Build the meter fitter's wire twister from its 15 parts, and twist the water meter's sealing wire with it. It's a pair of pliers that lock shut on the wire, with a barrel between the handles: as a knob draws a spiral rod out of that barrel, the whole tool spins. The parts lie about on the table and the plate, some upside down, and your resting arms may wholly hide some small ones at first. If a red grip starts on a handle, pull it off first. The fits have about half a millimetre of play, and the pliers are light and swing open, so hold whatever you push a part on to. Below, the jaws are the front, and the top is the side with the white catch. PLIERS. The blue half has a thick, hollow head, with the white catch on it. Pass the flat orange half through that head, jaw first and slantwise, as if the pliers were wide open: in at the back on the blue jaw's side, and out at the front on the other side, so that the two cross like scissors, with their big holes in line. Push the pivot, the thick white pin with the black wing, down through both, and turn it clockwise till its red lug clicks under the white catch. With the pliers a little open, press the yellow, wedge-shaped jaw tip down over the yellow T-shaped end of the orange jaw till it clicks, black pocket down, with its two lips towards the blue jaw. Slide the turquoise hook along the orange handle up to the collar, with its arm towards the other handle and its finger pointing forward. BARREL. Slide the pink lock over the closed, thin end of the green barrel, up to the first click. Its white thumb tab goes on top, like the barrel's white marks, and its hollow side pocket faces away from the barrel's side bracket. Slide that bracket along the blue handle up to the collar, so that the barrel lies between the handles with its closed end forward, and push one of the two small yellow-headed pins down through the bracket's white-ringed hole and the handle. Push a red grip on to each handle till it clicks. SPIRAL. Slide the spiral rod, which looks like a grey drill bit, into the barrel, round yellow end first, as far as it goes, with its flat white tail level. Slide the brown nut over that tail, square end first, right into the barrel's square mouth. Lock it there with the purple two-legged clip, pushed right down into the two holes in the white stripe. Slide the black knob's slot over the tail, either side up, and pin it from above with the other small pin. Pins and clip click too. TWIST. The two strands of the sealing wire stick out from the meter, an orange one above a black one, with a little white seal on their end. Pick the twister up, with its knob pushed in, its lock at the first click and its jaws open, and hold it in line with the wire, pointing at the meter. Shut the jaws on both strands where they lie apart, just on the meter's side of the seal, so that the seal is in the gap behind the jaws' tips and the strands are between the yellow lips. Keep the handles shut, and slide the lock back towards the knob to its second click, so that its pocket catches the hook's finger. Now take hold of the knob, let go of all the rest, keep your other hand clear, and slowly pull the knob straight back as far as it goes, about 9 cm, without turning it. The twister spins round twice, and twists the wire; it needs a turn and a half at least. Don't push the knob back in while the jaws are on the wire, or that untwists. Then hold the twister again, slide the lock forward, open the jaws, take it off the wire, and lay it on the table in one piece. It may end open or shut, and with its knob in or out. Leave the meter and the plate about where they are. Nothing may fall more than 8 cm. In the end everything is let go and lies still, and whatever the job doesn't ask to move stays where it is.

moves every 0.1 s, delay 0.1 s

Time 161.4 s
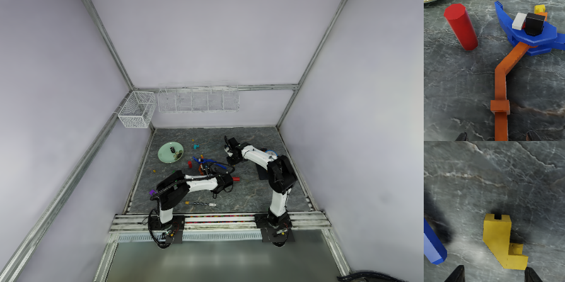C552 R535712365490597520589500546044 L485708340458561567588509547041

R495493509503504503500 L500502499518500499500
R496494508503503503500 L499503499515500500500
R497496505502502502500 L497503499511500502500
R497498503 L495503500508500504500
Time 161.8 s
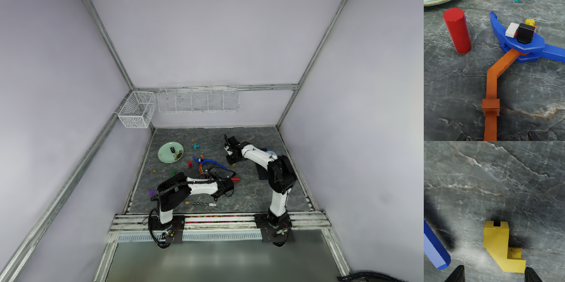C552 R534711367489597523590500543044 L487708339461555574588499547041

R498499502 L493504500506500505500
R499499502 L493504500505500506500
L493504499504501506500
L493504499504501506500
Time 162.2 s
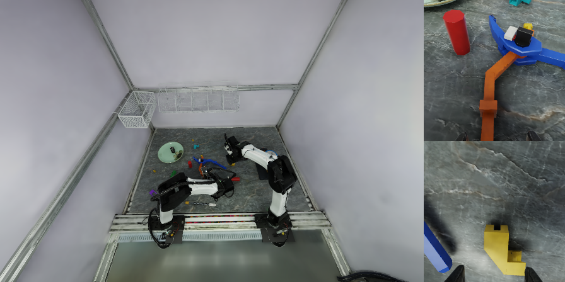C552 R533710368488596523590501543044 L487708340461553575588497548041

L494503499503501505500
L497501500502500503500
hold
hold
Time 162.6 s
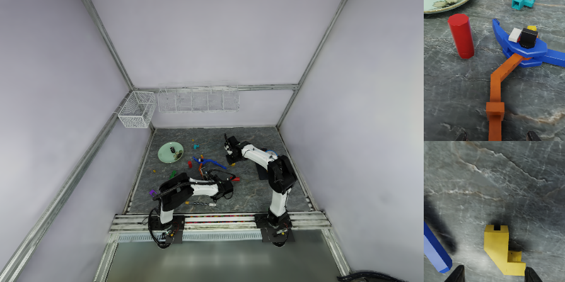C552 R533710368488596524590501543044 L485709339459549577588500547041

hold
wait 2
R499504502 L501504504499501500500
R498509504 L501508509499503499500
R497514506 L498512514499503498500
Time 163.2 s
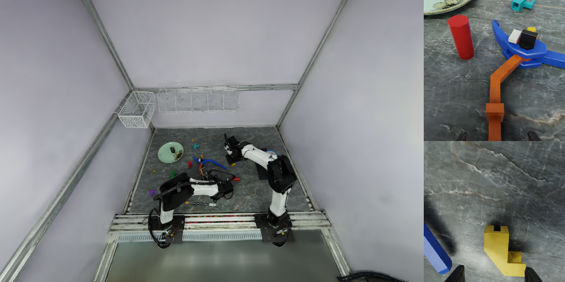C552 R533711368488597523590501543044 L486710340460549577589499546041

R497516506499500500500 L496513516499503499500
R498514506 L497510518499502497500
R498509505 L501505514500502496500
R499506505 L501503511500502497500
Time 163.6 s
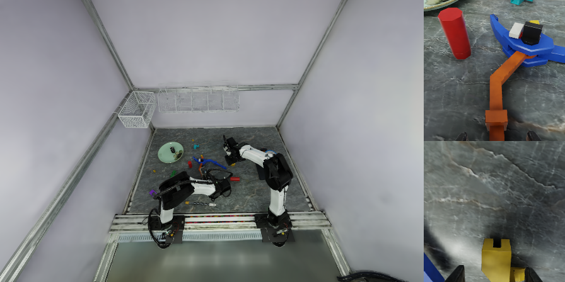C552 R532717369489597522590500543044 L483714343461550577590502544041

R500505504 L500502510500501497500
R500506504 L498502510499500497500
R501508503500501500500 L497502510499499497500
R502509501 L496502509499499497500
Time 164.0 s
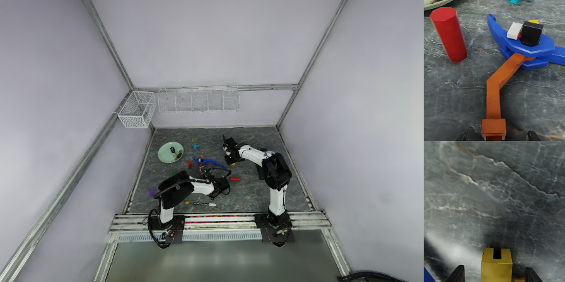C552 R532718371489597523590500543044 L483715345461550578590502544041

R502510500498501499500 L495504508
R502507499 L496503506
R503505499 L499502504
R502502500 L501500504499500497500
